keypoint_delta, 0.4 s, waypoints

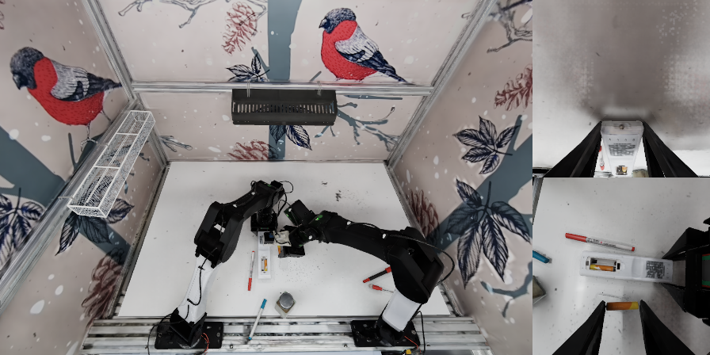R 66 815 349, -50 87 -1, -10 -5 99, 42. L 5 870 440, -1 99 -13, 100 2 2, 49. Camera 884, 1 76 64, 100 -2 0

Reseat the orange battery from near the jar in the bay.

R556498520621528504578534476 L506506503462501507548503510
